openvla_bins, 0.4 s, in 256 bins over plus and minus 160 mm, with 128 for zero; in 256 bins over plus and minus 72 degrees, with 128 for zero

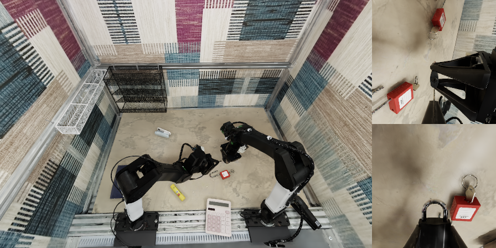R 224 198 875, -10 68 73, 42 69 -59, 32. L 164 205 841, 81 -1 58, 40 -71 -57, 1. Camera 884, -2 -63 -77

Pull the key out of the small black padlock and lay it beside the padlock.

123 102 155 144 114 96 49 123 111 155 166 118 147 0
